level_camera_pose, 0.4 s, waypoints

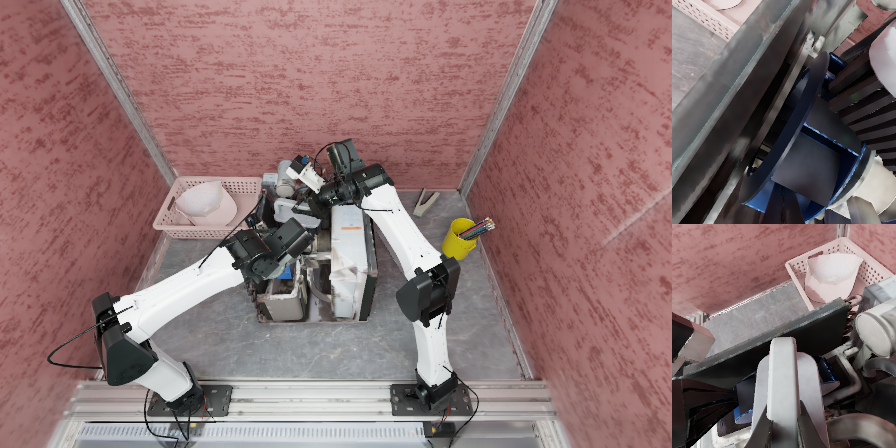R -101 573 505, -82 56 11, 30 25 92, 15. L -151 658 422, -10 77 63, 85 -26 46, 0. Camera 885, 0 79 62, 100 0 0
R475643376418556511530525592015 L462664355490577563585474546000

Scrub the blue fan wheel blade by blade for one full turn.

R467644377418557511530525592000 L463666357489576563584474547000
